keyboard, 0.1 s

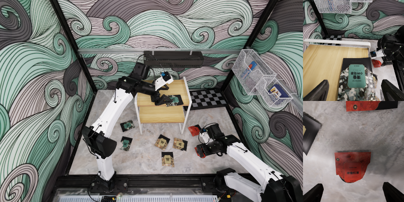R 330 832 311, -6 97 22, 96 0 27, 93. L 85 508 472, 88 47 12, 13 2 -99, 84. Camera 890, 0 76 64, 100 0 0

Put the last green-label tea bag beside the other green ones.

R> r2 s1 L> f1
